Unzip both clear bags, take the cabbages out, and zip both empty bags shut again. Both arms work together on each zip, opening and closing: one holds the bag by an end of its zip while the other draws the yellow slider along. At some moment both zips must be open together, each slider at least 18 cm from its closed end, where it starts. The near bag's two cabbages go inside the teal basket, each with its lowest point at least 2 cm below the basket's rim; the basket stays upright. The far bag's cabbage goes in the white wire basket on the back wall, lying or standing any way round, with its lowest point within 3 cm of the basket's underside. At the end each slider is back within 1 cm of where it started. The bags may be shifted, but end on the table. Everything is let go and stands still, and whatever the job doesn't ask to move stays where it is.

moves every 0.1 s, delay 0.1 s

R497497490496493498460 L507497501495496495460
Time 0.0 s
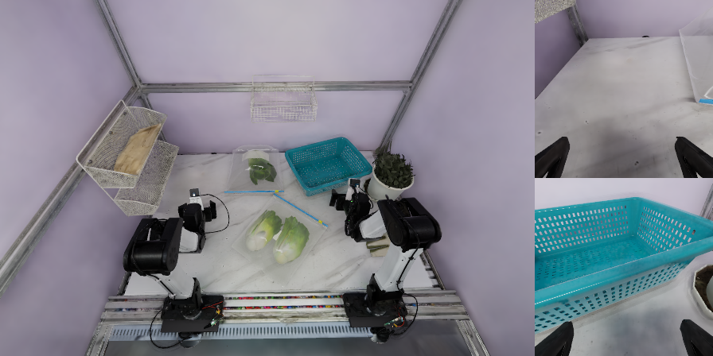C551 R584702398504530595600503495094 L425703384476539589597512520094

R494493481492486496460 L514495501489492490460
R492489473489480494460 L519489503486488486460
R489486470488477493466 L518487502484485485466
R483496467485474492475 L514498495479483484476
R480507463481473492491 L513507489475482484492
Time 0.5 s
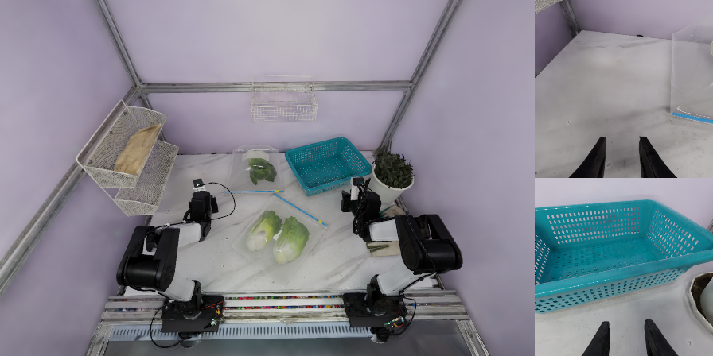C551 R584695392492536593599498510026 L433697388477550583597501526025

R476512462480473492500 L513507487475482484500
R475510462481473492500 L514505487475482484500
R472506464483472493500 L514507486475482485500
R472504464484473493500 L515508484474482485500
R471504463484473493500 L517507484474483485500
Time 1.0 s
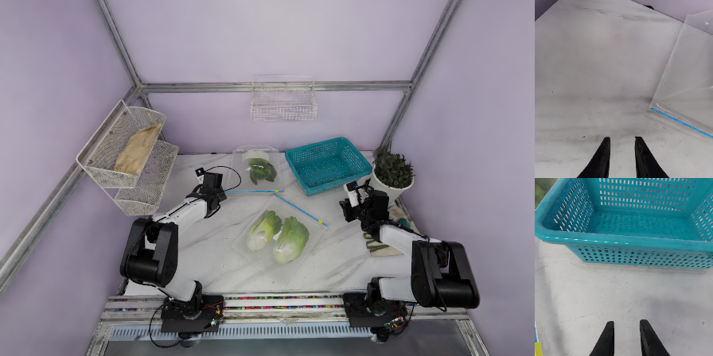C551 R576697380470556577591493540021 L441694389477573565589489544021

R470504461484473493500 L519504484475484484500
R470503463485474493500 L518503484476485485500
R472503465487477494500 L517503482478486486500
R477501469489480496500 L514504482480488489500
R484499477492486498500 L509505483484492493500
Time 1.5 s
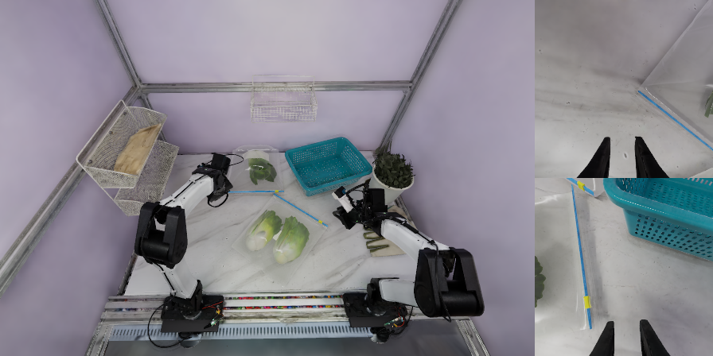C551 R567699369457571555576495565021 L448692389484589543578485561021

R487496482494488499500 L508504485487494494500
R487495485495489499500 L507502487488495495500
R486494487496490499500 L508500491490495495500
R487495488496491499500 L507499493491495496500
R488496488496491500500 L506500493491495496500
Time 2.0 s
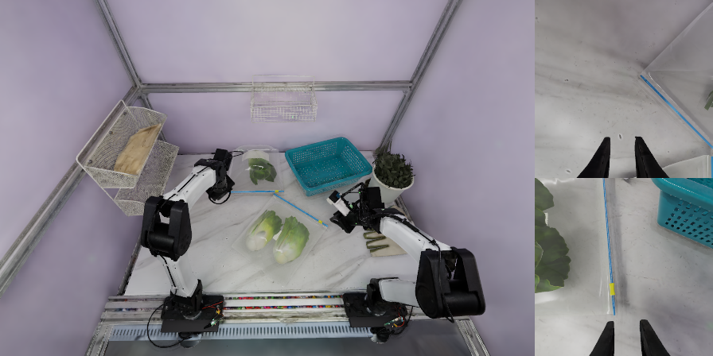C551 R563700363454577544567498574021 L451693387489594531572486568021

R490496489496492500500 L506500493491496496500
R490496489496492500500 L506500493492496496500
R490496491497493500500 L504500492493497498500
R492496493498494501500 L502500493494498499500
R494496495498496501500 L501501494495498500500
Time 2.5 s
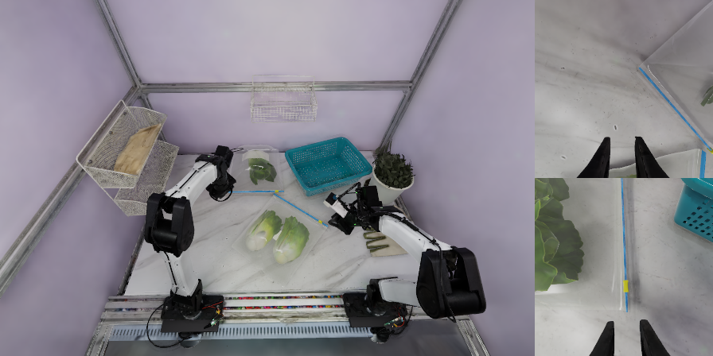C551 R561700360453579538562499578021 L453692387493596525568486572021

R494496497499497502500 L501501495496499500500
R494496498499497502500 L500501495496499501500
R494495498499497502500 L500501495496499501500
R495496499 L500501496497500501500
R497497499 L500501497
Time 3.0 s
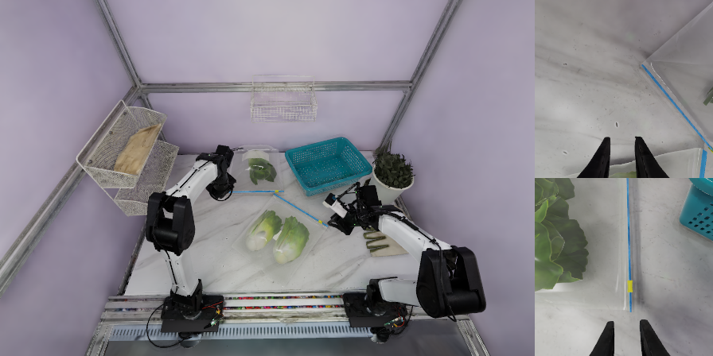C551 R560699360452580536560500580021 L454692386493597523567488573021

R498499498 L500500498
hold
hold
hold
hold
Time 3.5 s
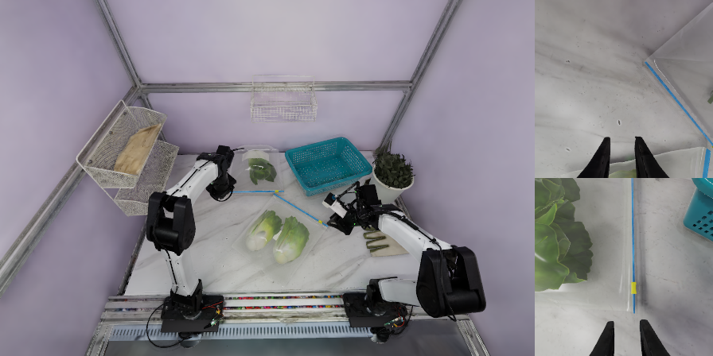C551 R560699359450579535559502580021 L454692385493597521568489573021

hold
R496512508 L503499501498498497500
R491524515 L507497501495495495500
R488531520 L511496501492493492500
R489531521502503500500 L512497498490492491500
R492526519503504500500 L512498494488492490500
R493522517504504499500 L512499491487492490500
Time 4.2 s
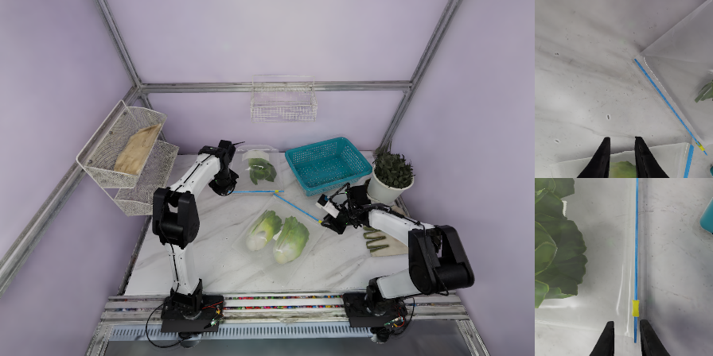C551 R555708363449580532557504582021 L457690388498599517563488577021

R496517514504505499500 L512498491487492490500
R498514510503505498500 L512498490487492490500
R502509507502505498500 L512498490487492490500
R504507504501504498500 L512499490487491490500
R505507502500504498500 L512499490486491490500
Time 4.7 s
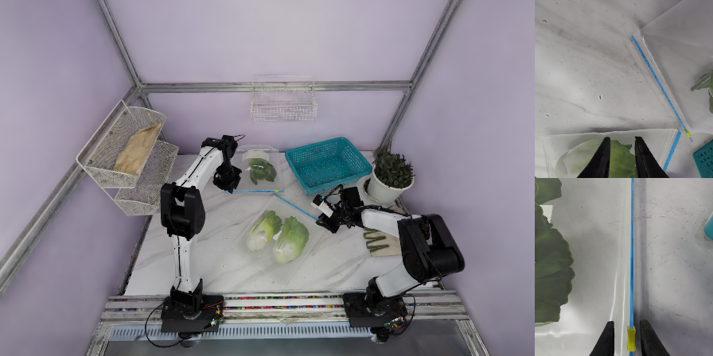C551 R552712367449579535558502582021 L463689389508600505556491583021

R505507501500503498500 L511500490486491490500
R505507500500503498500 L511500490486491490500
R505507500500503498500 L511500489486490490500
R505507499499503498479 L515501489487491491500
R504505499499502499479 L519503490489493492500
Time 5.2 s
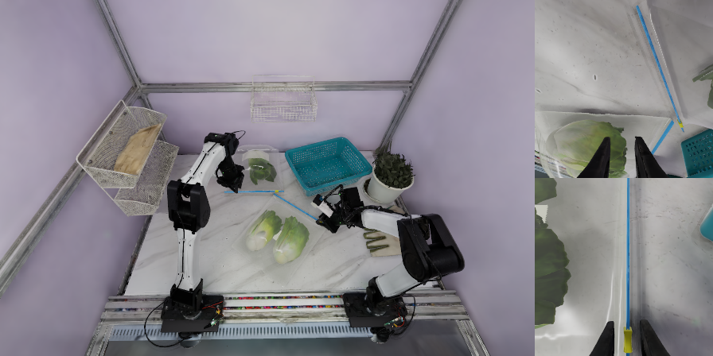C551 R552712368450579536559501581014 L469688388518598495547496588021

R502503500500501499493 L526506490491495495500
R502503499499501500494 L530507490493496496500
R502502497499499500494 L537510490495498497500
R502502495499497500494 L538511491496498498500
R501502490499493499494 L536514494497497498500
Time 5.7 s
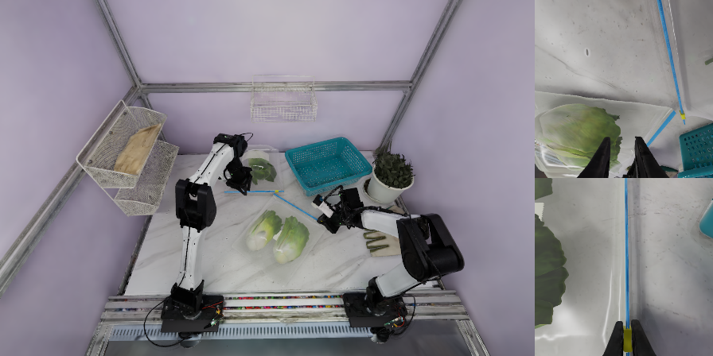C551 R553713368450579536560501580006 L479690386523597489544500590021

R500502484499489500494 L534517495497497499500
R500502485499489500494 L523513497498496498500
R500502481499487500494 L518516498498497499500
R500503479498486499494 L515518498498497499500
R500503477498486499494 L514522497497498499500
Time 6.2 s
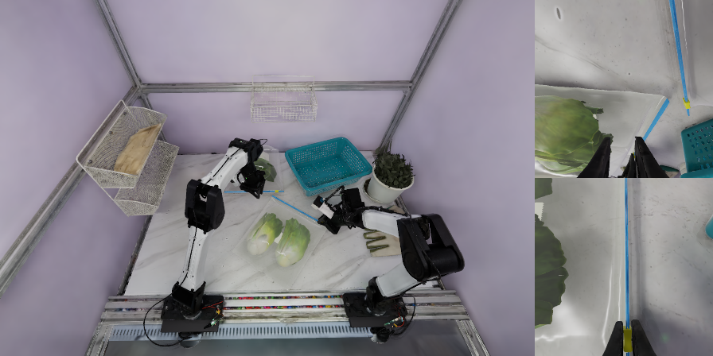C551 R553713367448578534554500584007 L490694385524597490544499590021

R500503479498488499494 L510519496496498499500
R500503480497490499494 L509518496496498499500
R501503482497491499494 L508515496497498499500
R501503483497492499494 L508515495497499500500
R501503484497493499494 L508516494496499500500
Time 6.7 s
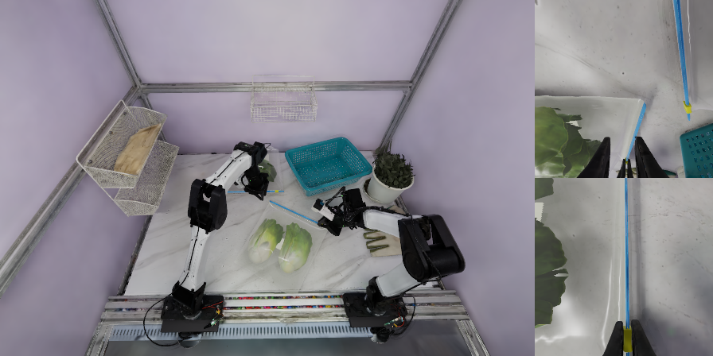C551 R552713364445578530547500588006 L494699386524597491542498591021

R501503484497493499494 L507516494496499500500
R501503484497493499494 L505515495496499500500
R501503484497493499494 L505515495496499500500
R502503485497494499494 L504513494496499500500
R502503485497495498494 L502511494496499500500
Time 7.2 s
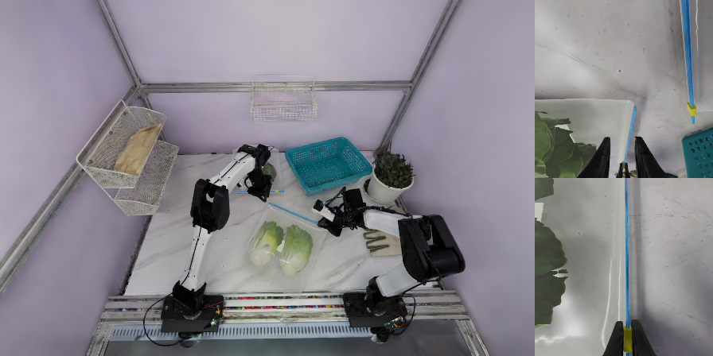C551 R552713363444578529545499589006 L497702386524597490542499591021

R502503486497495498494 L500509494497499500500
R502503487497495499494 L499508494497499500500
R501503489497496499494 L499508493496499500500
R501502491498498499494 L499505494497499500500
R501502494 L500504495
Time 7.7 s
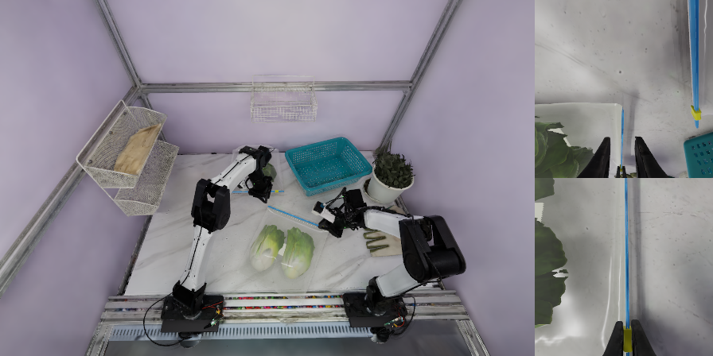C551 R552713361443578526541500591006 L497703386524597489542500591021

R501502496 L500503496
R500502498 L500500498
R500501499
hold
hold
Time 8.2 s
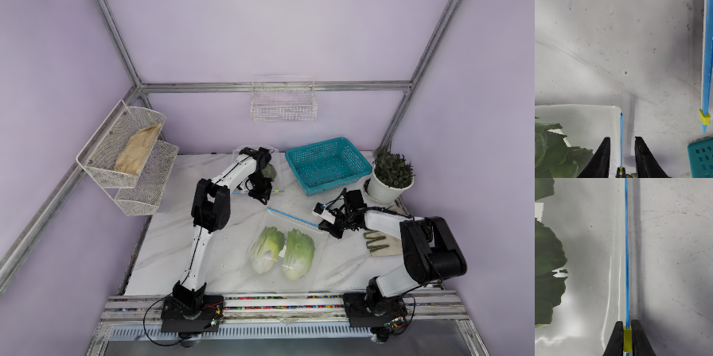C551 R552713360443578525540500592006 L497705384524596487541502591021

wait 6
L504504498498500494500
L508509496495500488500
L511512495493500483500
L513509498494500480500
L510505501497500483500
L508505503499501489500
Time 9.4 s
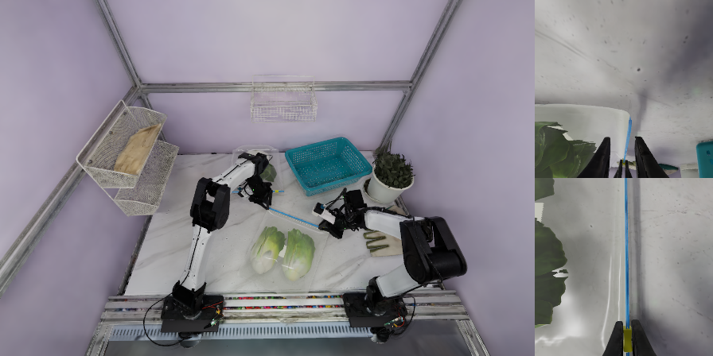C551 R552713360443579525540500591007 L500710381536591479540505591021

L507504504501501493500
L506504504502502495500
L503507502501501497500
L502509501
L501509502
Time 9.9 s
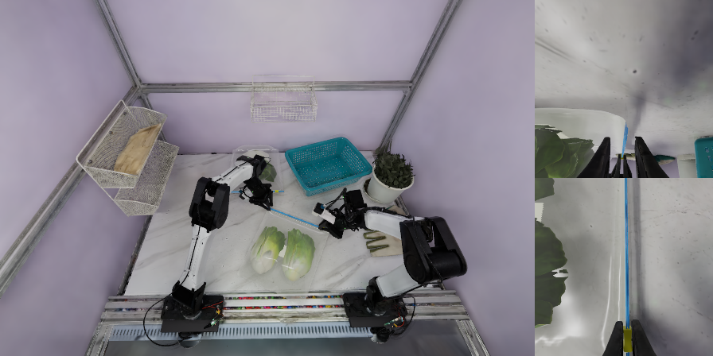C551 R552713360443579525540500591007 L501712381542588479540502591021

L501508502
L501508502
L501507501
L500506500
L500505500
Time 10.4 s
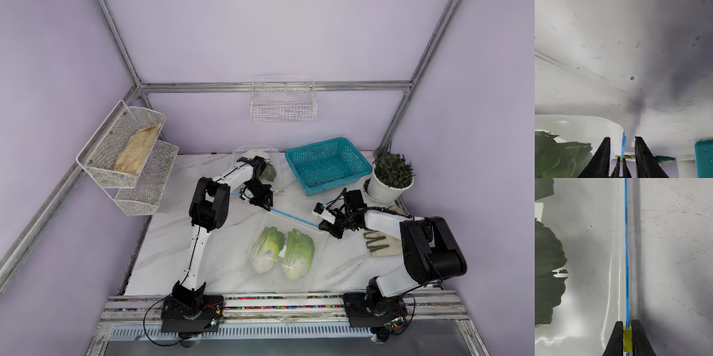C551 R552713360444579525541500591007 L502713382543588480540501591021

L500505500
L500504500
L500504500
L500504500
L500504500
L499504500
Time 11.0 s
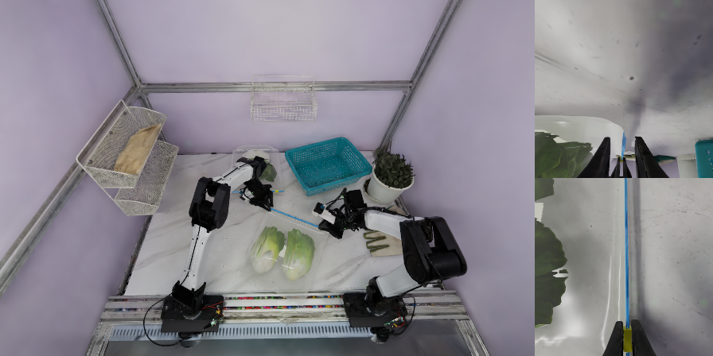C551 R552713360444579525541500591006 L502714382543588480541501591021

L499503501
hold
hold
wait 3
L500502501500500500493
L501505502500500500493
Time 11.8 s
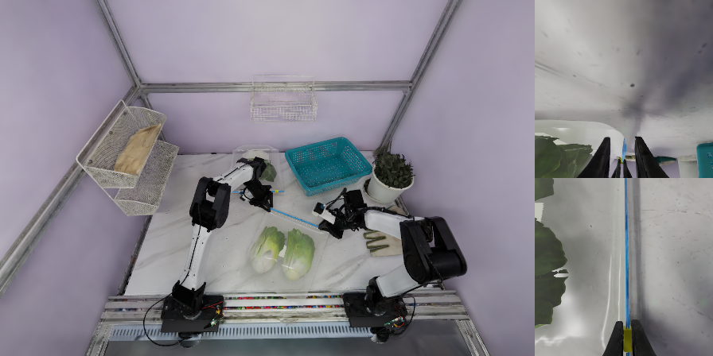C551 R552713360444579525541500591006 L502715382543588479541501591020

L501504502
L501502502
L501499502501500500486
L500499501501500500486
hold
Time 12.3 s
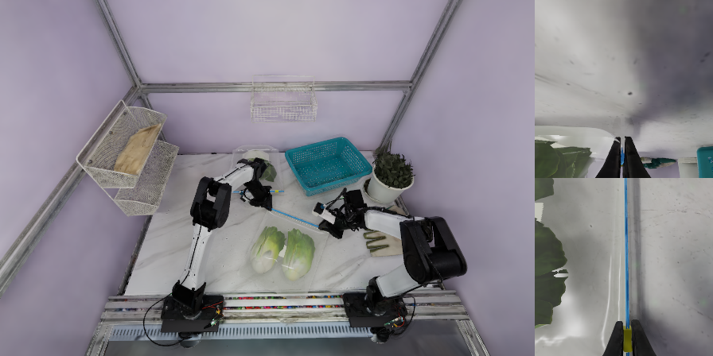C551 R552713360444579525541500591006 L502716382544588479541501591003

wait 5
R494501502
R488500505
R475500511
R465500516
R459500519
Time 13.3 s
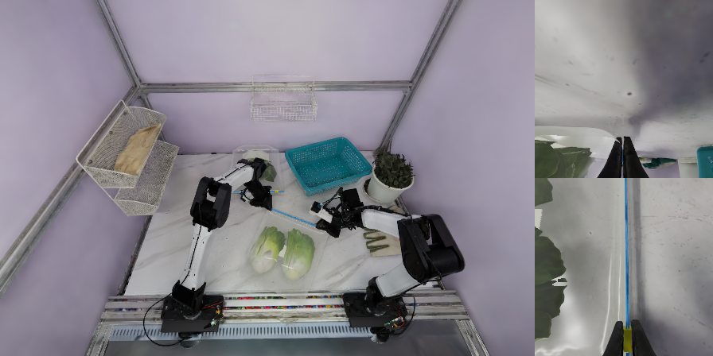C551 R548713362444579525541500591006 L502716382544588479541501591001

R457500520
R464500517
R464499517
R462499517
R465499517
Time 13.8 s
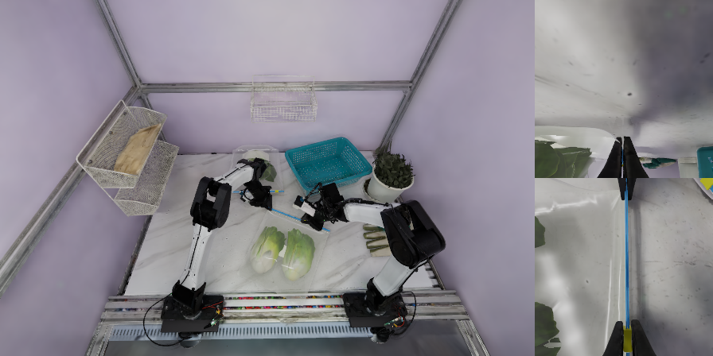C551 R534713369445580524541500591006 L502716382544587479541501591001

R463499517
R464499517
R466499516
R470498514
R474499512
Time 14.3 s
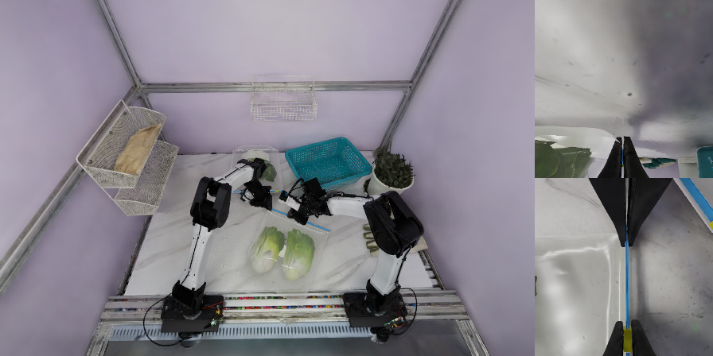C551 R520713375445580524541500591006 L502716382544587479541501591001

R477498511
R479498509
R483498507
R485498506
R486498506
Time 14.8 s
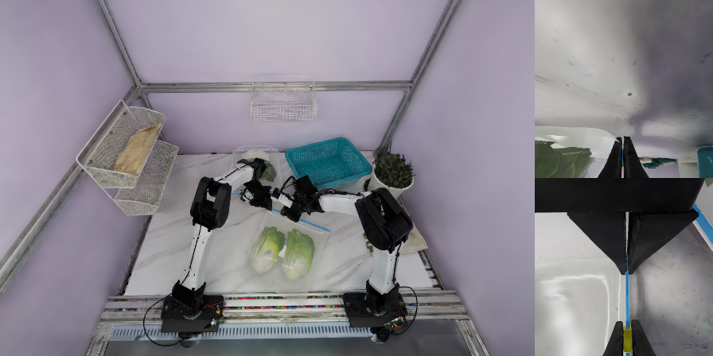C551 R514713378445580524541500591006 L502716382544587479541501591001

R485498506
R485498507
R484498507
R487498505
R490498504
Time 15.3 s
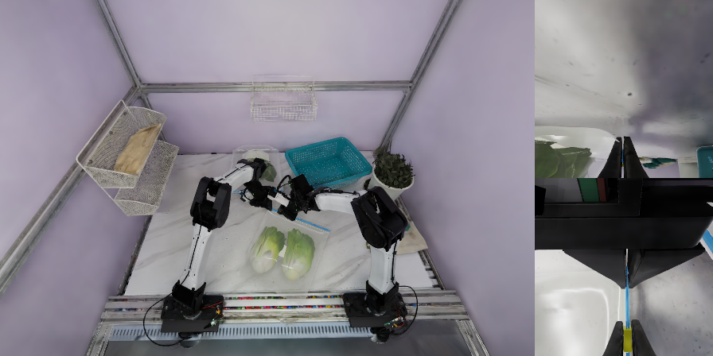C551 R511713379445580524541500591006 L502716382544587479541501591001

R492498503
R492498503
R492498503
R493499503
R495499502
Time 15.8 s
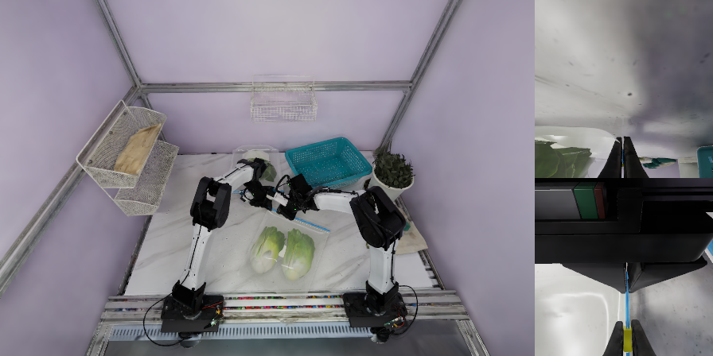C551 R510713379446580524541500591006 L502716382544588479541501591001

R497499501
R497499501
R498499501
R498499501
R498499501
R498499501
R498499501
hold
R499499501500500501519 L500499501500500500514
R499499500500500501519 L500499501500500500514
R499499500501499501514 L501499500499500500510
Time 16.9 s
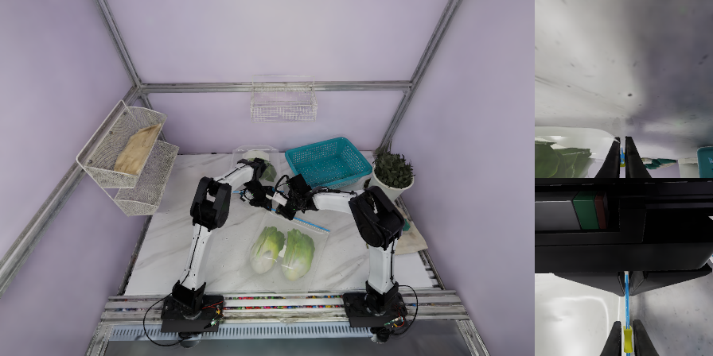C551 R509714380446580524543502590016 L501716382543588479541501591009

R499495501502497501500 L502499500
R499496501503497501500 L502498501
R499496501503497501500 L502499502
R499496501502497501500 L502500502
R499496501502498501500 L501502500
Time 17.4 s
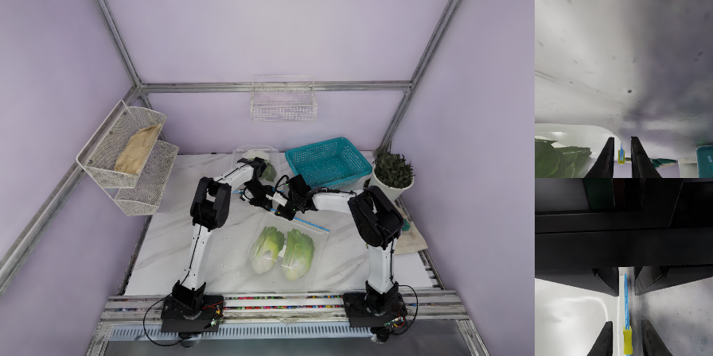C551 R509714380445580524543502590024 L501716382543588479541501591014

R508485497 L501494499500500501500
R517474493 L501485499501500503500
R529466489499503499500 L501477499502500505500
R536461489497507499500 L501473499503500506500
R542465493495513498500 L506476495503500507507
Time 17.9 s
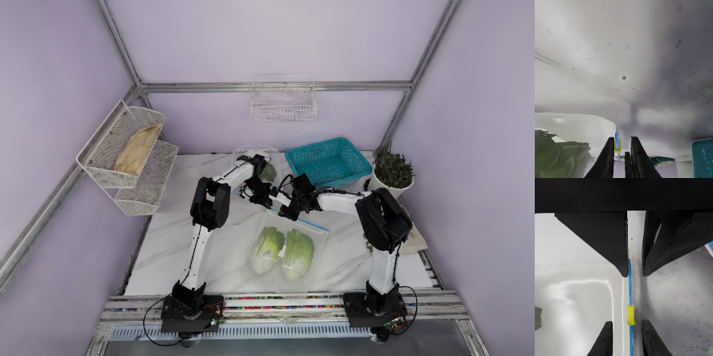C551 R514709377445580524542502591024 L502712383541589480541501591014

R546474492492517497500 L511480491503500509507
R541484492491517496500 L511485491503500508500
R541488491490518496500 L515491490504499509500
R539488493491518495500 L516496490504499509500
R538487494492517495500 L517497492505498509500
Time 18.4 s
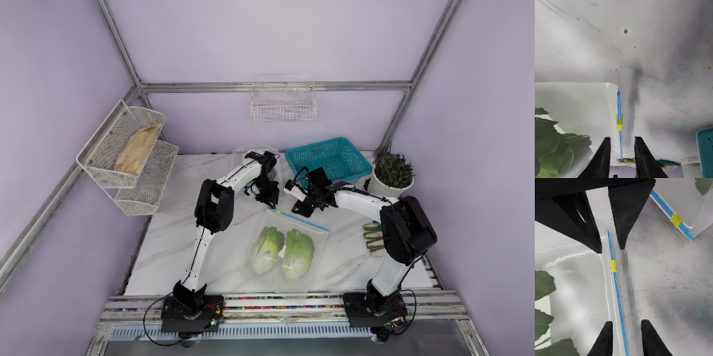C551 R528701374451583525556508583024 L507707380533593482542502591021

R532487496494515496500 L514496495505498507500
R527488497495514496540 L512498497504498507500
R523488498496513497540 L509500498504498506500
R521488499496512497540 L509501499503498506500
R519487501498511497532 L508506497502499506500
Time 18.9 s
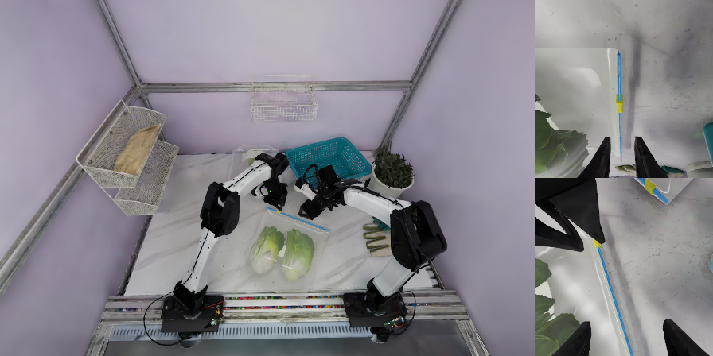C551 R537699372457587524567513573067 L514705377527595487542501591021

R517487502499510497522 L508506498502499505500
R515485503500509497507 L506511497501499506500
R514483504500509498500 L505513497500499506500
R515483505500509498500 L506514497500499506500
R512482507502508498500 L504515498499499505500
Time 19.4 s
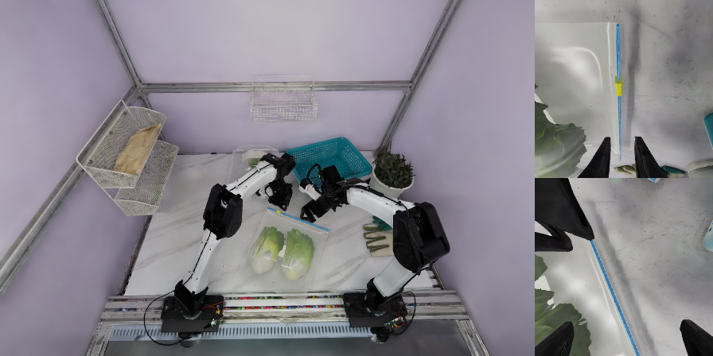C551 R541699371461590521572516567093 L518702376524596490542499591021

R509483507503507499500 L501516499499499505500
R506484507504505499500 L498516500499499505500
R506484507504505499500 L498515501499500504500
R506485507504504499500 L499515500499500504500
R505485507504504499500 L499515500499500503500
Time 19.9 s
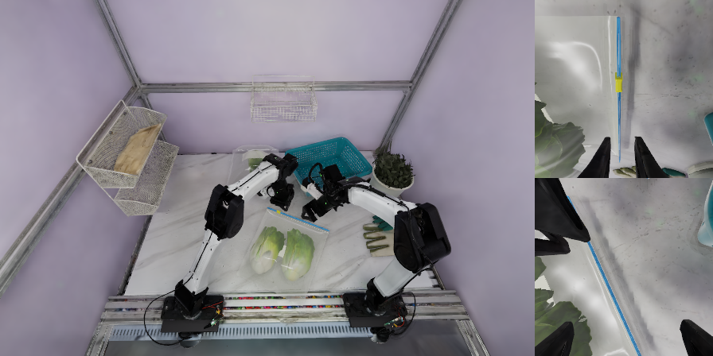C551 R543698371462590521574516565093 L518703375523597491541499591021

R504486507504503499500 L499514500499500503500
R503491505502503499500 L500509500
R502497502 L500505500
R502502500 L501502500
R501502500
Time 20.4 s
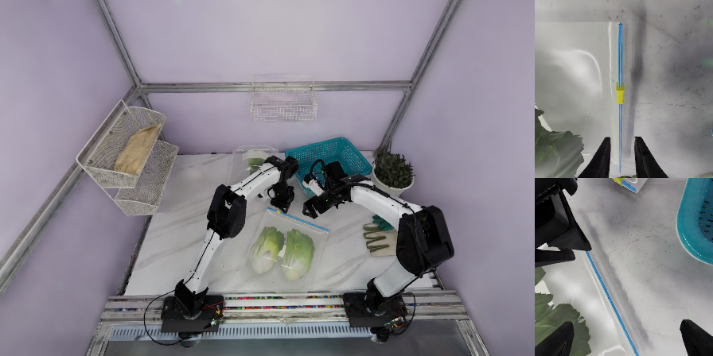C551 R544694372464590526577513563093 L518706375520597490541501591021

hold
hold
hold
hold
hold
hold
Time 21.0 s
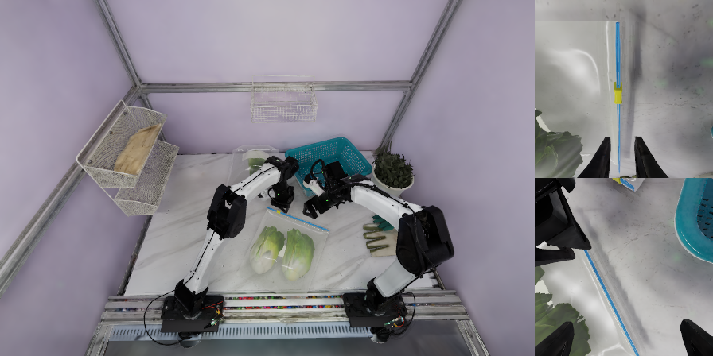C551 R544695372464590526577513563093 L518706375520597490541501591021

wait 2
R500501500498503500500 L504509496497500495500
R500500500496508499500 L509518493495500489500
R501500500494511498500 L509521493493500485500
R502501499492514497500 L512511500495500480500
R503503497491514496500 L510499500494501478500
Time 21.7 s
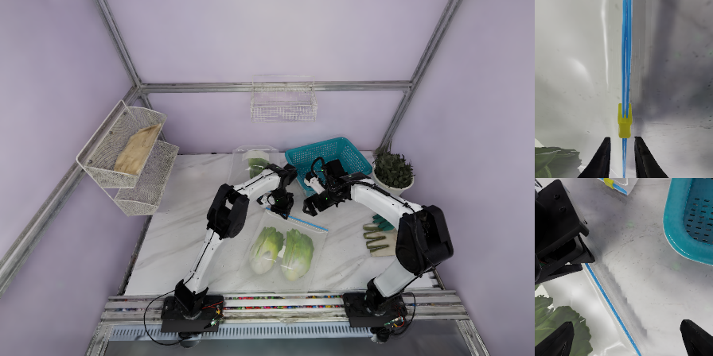C551 R545693374466590527581514556093 L519716373525596485541504591021

R502504495490515496500 L507496498493502478500
R503504494490515496500 L507496498495502484500
R503504494490515496500 L507496498498503489500
R503504494490515495500 L505496499500503494500
R503504494490515495500 L504497499501502496500
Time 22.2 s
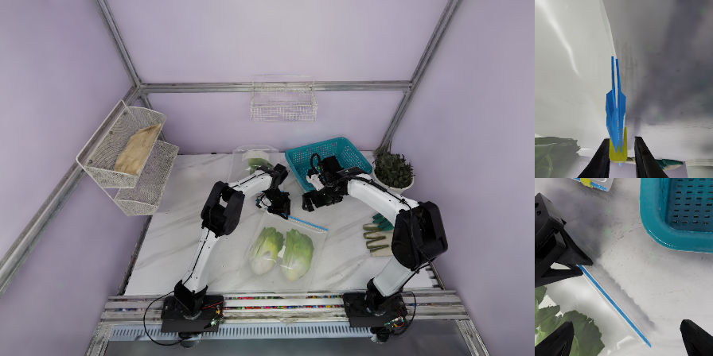C551 R545692374473593523590516540093 L520716373542588479539504592021

R503504494490515495500 L503497499501502496500
R504504494490515495500 L503497499501502496500
R504504494490515495500 L503497500500502497479
R504504493490515495500 L503497499500502498479
R504504492490515495500 L502498500500501499494
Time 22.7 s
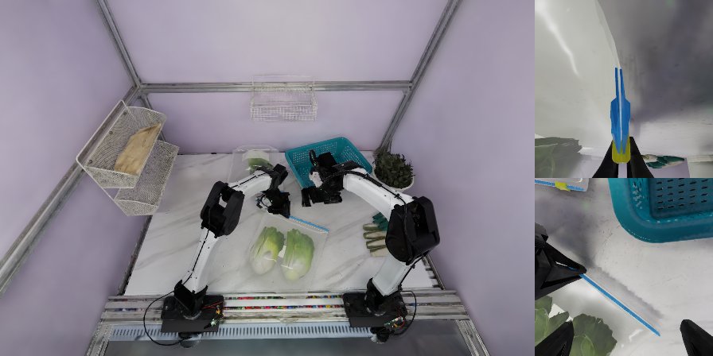C551 R546691374480596519596516521093 L521716373544587479541502591004

R504504492490515495500
R504504493490515495500 L500493500
R504504493490515495500 L500488500501500499500
R504504492490515494500 L500476499502500498498
R504504492489515494500 L500464498504500498498
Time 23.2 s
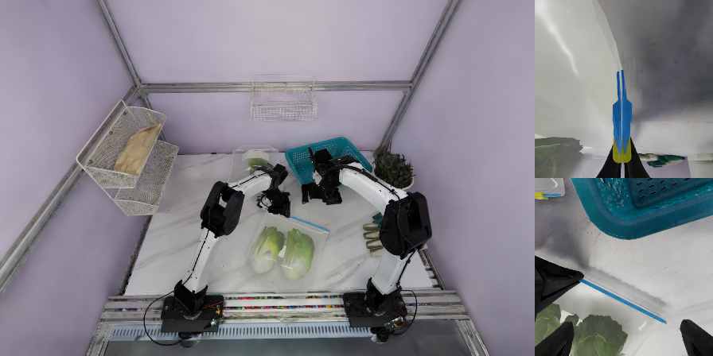C551 R547690375485598513599515502093 L521716373544587479541501591003

R504504491490514494500 L498449496506500497498
R505504491490513494500 L497438493507500496498
R505505490491511495500 L497444493507500497498
R504505491492510495500 L496448490506500497498
R504505492492509495500 L494452488506500498498
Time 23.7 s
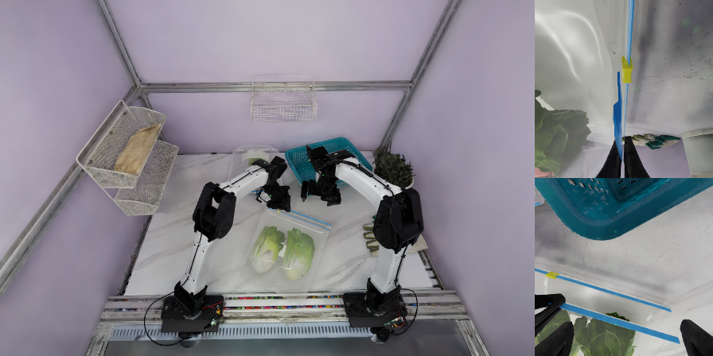C551 R547690374490599506598511484093 L520701372548586484542494591003

R504504493492509495500 L493450486506499498498
R504504493493506495500 L493460489505499499498
R504504492493507495500 L492460486505499499498
R505505492493508495500 L490461484506498499498
R505504493493509495500 L489455481507498499498
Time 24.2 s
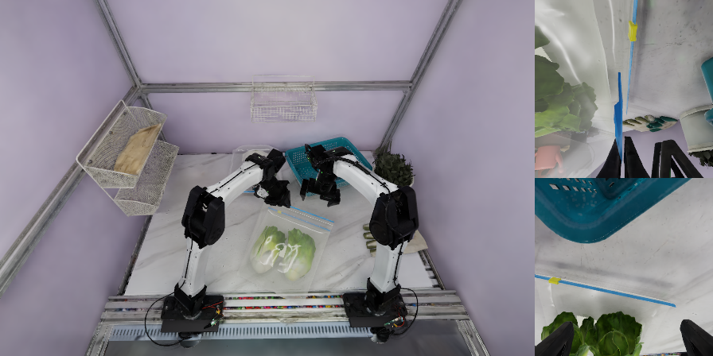C551 R547689374492600502596509474093 L519688367550585488543488590003

R504505493494506495500 L491462486506498499498
R505505493493507495500 L490461485506498499498
R505505493492507495500 L488464482506497499498
R505504493492509495500 L486461478506497499498
R505505492493507495500 L488467483506497499498
